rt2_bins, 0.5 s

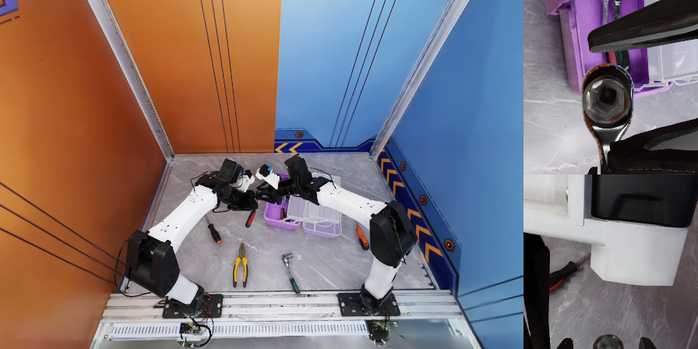R 344 74 203, 16 87 -46, 97 -22 -8, 39. L 293 92 183, 18 -56 -81, -30 -81 50, 12. Camera -142 63 873, 65 0 -76, -1 -100 -1

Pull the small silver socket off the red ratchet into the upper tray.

0 128 128 128 128 128 128 152 128 128 128 128 128 128 255
